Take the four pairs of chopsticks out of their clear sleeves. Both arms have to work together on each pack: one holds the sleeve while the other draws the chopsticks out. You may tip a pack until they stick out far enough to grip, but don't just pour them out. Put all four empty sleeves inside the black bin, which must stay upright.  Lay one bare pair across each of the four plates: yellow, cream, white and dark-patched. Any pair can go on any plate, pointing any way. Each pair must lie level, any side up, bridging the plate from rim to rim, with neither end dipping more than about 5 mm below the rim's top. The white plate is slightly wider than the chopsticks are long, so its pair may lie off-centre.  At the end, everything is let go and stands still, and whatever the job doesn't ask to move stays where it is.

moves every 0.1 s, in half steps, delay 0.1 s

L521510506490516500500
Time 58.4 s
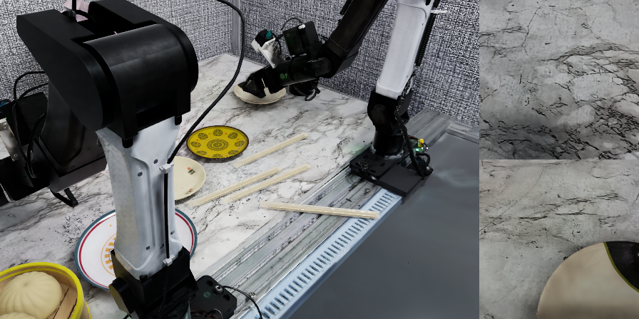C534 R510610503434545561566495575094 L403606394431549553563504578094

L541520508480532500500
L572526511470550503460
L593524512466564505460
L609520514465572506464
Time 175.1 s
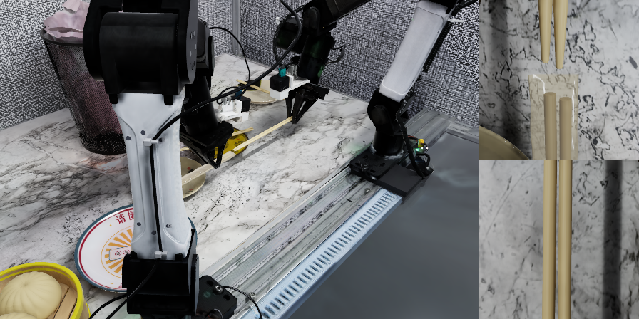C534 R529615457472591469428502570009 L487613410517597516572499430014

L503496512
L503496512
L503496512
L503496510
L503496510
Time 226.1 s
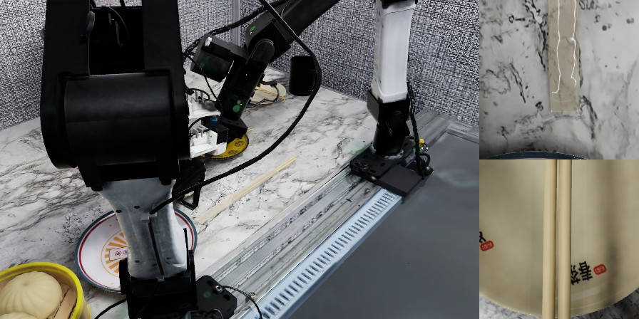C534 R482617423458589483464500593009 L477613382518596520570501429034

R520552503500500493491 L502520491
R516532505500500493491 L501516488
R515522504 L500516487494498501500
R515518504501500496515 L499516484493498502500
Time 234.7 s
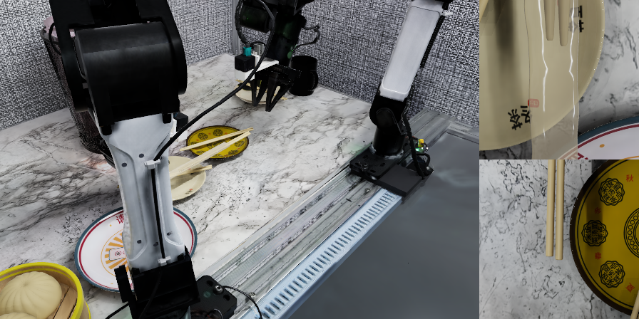C534 R510601448471590468428502569033 L459613391518597517570499429014

hold
R476504495502506504500
R454506491502514507500
R436522472503512510500
R426538455501508508500
R448558459499502504500
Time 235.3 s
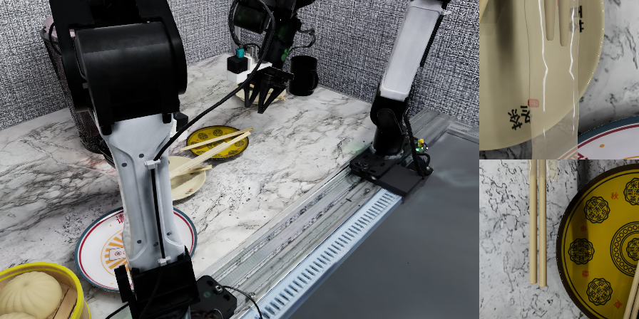C534 R505602445468590470429498571033 L459613391518597517570499429014

R476572469498500499500
R506568485498502493500
R518556489497500490500
R514536491498500493500
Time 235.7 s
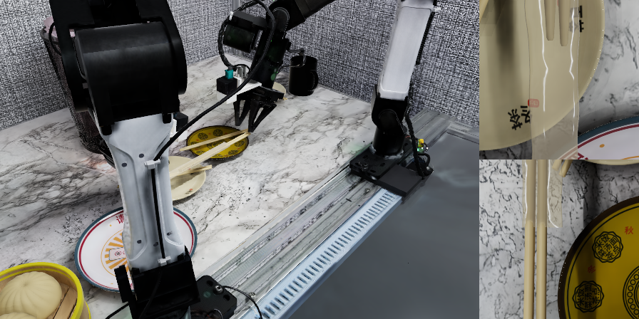C534 R501610440469590469429499570033 L459613391518597517570499429014

R510524493499500494500
R508518493
R508518493
R508518493
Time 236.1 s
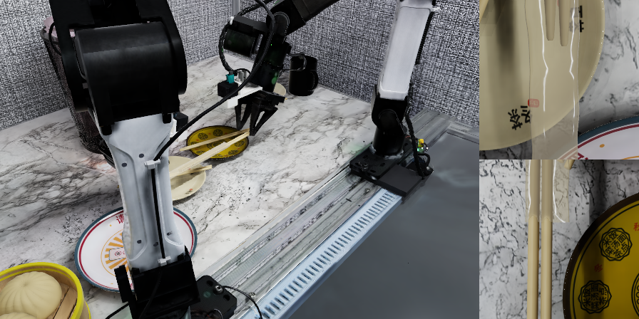C534 R502612440470590469429500570033 L459613391518597517570499429014

R508518493
R509516494
R505510496
R501504498
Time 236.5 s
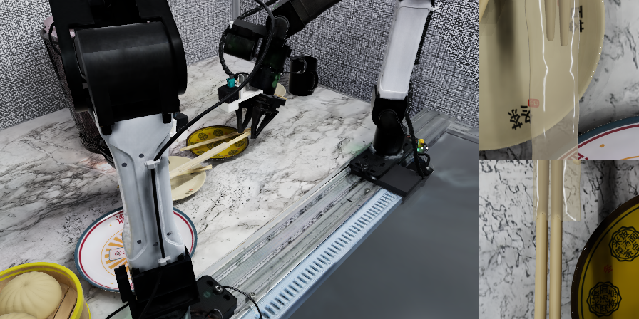C534 R503614440471591469429502570033 L459613391518597517570499429014

hold
R501500498498500499466
R503500500498500499466
R509500502498498499487 L497500498
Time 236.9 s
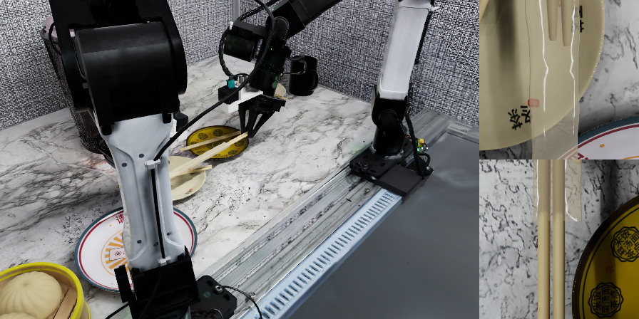C534 R502614439471591469429502570011 L459613391518597517570499429014

R514500505498496499492 L496500492500504500500
R525500514498492499492 L491500486
R536500519498490499492 L487500480500506500500
R552500531498490499492 L485500474500506500500
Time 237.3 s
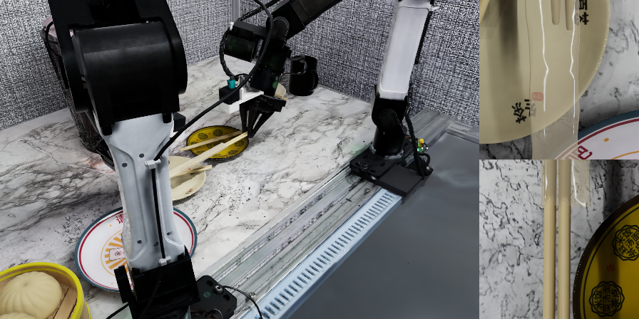C534 R503614440471590468428502569009 L457613391518597517570500429014

R561496536500488500492 L482500467498508499500
R569494542500490500492 L482500461500506497500
R568492543500490500492 L481500458501506498500
R561492538498492499492 L484500461
